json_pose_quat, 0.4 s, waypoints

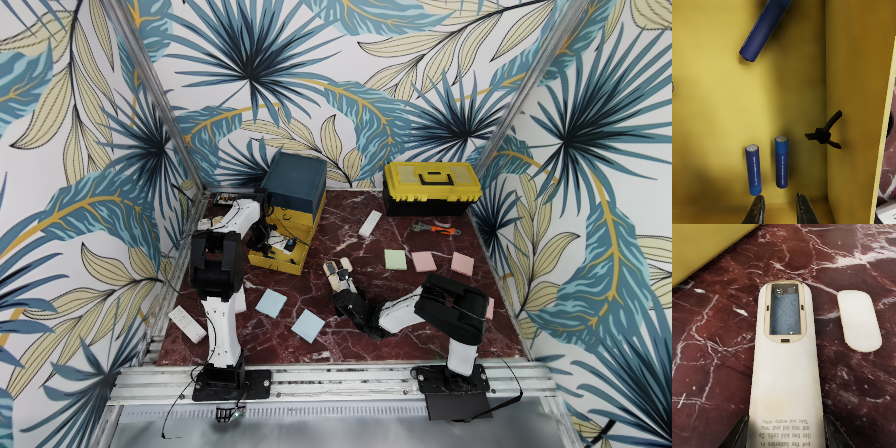R 270 -1 13, 75 28 -59, 36 -93 1, 44. L 400 253 61, -2 -5 -100, -94 34 1, 19. Camera -113 76 901, 60 -6 -80, -3 -100 5
{"right": {"position": [0.270, -0.001, 0.013], "rotation": [0.075, -0.877, -0.166, -0.444], "gripper": 0.044}, "left": {"position": [0.400, 0.253, 0.061], "rotation": [0.023, 0.573, -0.819, 0.012], "gripper": 0.019}}

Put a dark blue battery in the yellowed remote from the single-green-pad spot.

{"right": {"position": [0.271, 0.001, 0.015], "rotation": [0.080, -0.876, -0.162, -0.448], "gripper": 0.000}, "left": {"position": [0.404, 0.256, 0.025], "rotation": [0.029, 0.573, -0.819, 0.025], "gripper": 0.018}}
